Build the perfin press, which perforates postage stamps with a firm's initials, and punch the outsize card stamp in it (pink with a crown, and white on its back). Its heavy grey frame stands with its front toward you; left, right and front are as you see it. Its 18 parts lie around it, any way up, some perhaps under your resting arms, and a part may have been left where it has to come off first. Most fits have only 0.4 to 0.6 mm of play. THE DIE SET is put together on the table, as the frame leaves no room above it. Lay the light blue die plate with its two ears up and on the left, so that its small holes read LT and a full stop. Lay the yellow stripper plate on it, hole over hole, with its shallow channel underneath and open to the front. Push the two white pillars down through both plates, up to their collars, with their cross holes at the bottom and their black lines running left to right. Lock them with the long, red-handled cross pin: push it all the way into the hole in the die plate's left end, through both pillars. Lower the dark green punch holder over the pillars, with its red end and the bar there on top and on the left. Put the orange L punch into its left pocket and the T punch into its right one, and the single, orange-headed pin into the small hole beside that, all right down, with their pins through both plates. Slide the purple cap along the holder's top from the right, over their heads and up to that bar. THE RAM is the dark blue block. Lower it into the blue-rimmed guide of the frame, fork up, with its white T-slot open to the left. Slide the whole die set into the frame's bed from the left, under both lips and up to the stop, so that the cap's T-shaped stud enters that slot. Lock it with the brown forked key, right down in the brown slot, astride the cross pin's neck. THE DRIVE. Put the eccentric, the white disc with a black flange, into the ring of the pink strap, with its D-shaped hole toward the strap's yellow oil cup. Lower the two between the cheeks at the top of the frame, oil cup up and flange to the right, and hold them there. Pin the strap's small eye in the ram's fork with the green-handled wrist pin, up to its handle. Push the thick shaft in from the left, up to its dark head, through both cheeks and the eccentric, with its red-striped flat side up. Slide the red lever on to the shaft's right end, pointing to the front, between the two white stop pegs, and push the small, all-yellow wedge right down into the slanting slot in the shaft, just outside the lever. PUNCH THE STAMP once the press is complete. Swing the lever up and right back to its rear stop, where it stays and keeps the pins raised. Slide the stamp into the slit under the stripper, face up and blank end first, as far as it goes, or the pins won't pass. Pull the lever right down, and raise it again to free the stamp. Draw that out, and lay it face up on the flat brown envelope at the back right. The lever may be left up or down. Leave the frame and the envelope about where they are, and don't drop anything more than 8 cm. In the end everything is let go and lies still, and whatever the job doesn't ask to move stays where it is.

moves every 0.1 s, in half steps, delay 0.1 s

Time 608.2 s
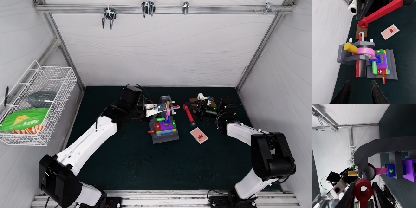C550 R537662379405504532502600494028 L501656367561559552516555418037

hold
hold
L511510510503502499500
L519516517504504499500
L526522524505504498500
L523522519
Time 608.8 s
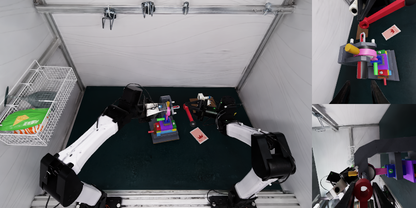C550 R537662379405504532502600494028 L502657370562559553516556419037

L521520514
L520520509
L519524507
L519528507
L517526506
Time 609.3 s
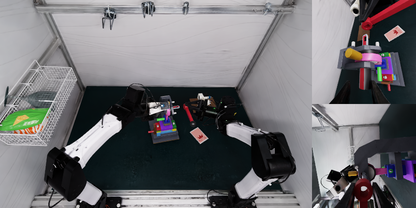C550 R537662379405504532502600494028 L505659372563557553516558420037

L516526503
L512522502499500502473
L508518501499500502473
L505510504502500501485
L504508508502498501489
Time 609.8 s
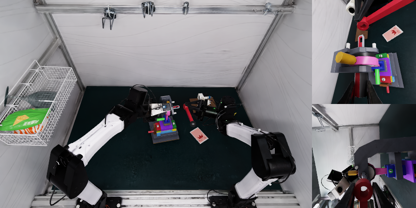C550 R537662379405504532502600494028 L507661372563558552514556419022

L504508508502498501489
L504508508502498501489
L501508509
L501508509498498499490
L501508509
L501508509
L502508507
L504506508
L504508508
L504506508
L504506508
L504506508
L502506507
L502506507
L504506508
L504508508
L504506508
R493500502 L504506508
R486500504 L504506508
R483500505 L504508508
R483498505 L504508508
R483492505499502502490 L504506508
R483490505 L504508508
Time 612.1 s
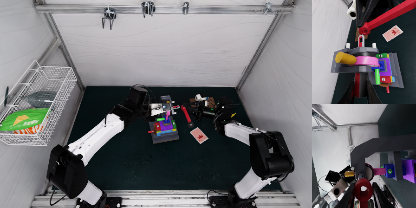C550 R534664379405505531503600492028 L507661372563558552514556419022

R485488505 L504506508
R492488506 L502508507
R498486506 L502506507
R500486506 L504506508
R501484504 L504506506
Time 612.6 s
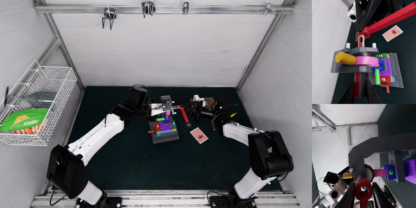C550 R532664379405506531503600491028 L507661372563558552514556419022

R501484504 L504506506
R501484504 L504506508
R501484504 L502506507
R501486504 L502508507
R501486504 L502508507
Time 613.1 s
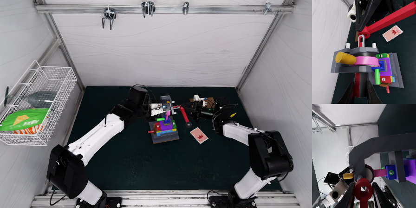C550 R532664379405505532502599490028 L507661372563558552514556419022

R501488504 L504506508
R501490503 L504508508
R499496502 L504508506
L504508508
L502508507
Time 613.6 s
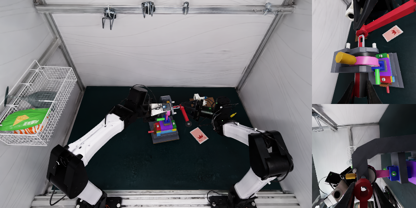C550 R532662379405504532502600492028 L507661372563558552514556419022

R502500501 L502508507
R501498503502498501490 L504508508
L504506506
L504508506
L504508508
R500504500 L502506507
R501504498 L502508507
L504508508
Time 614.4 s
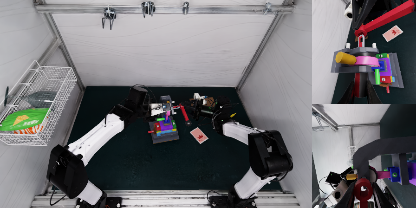C550 R532662380405504532502600493028 L507661372563558552514556419022

L504508508
L504508508
L504508508
L504508508
L504508508
L502506507
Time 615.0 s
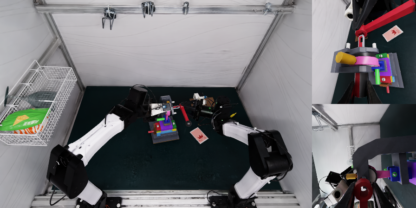C550 R532662379405504531502600493028 L507661372563558552514556419022

L502508507
R494502498 L504506508
R489502496 L504508506
R486502497 L504508506
R484502497 L504508508
R482502498 L502508507
R482502498 L502506507
R485502499 L502508507
R488502498 L504508508
